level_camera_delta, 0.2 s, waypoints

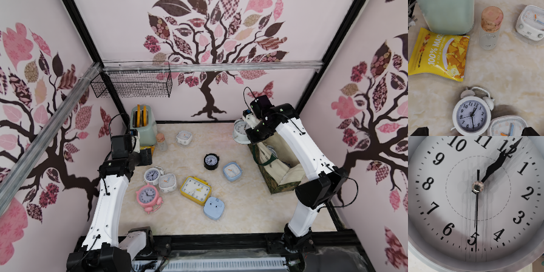R 218 613 492, -9 94 33, 91 -6 41, 5. L -282 641 427, -6 72 69, 100 0 8, 70. Camera 891, 0 77 64, 100 1 0

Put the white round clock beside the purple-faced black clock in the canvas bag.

R560470500507495504495 L501499500500502499501
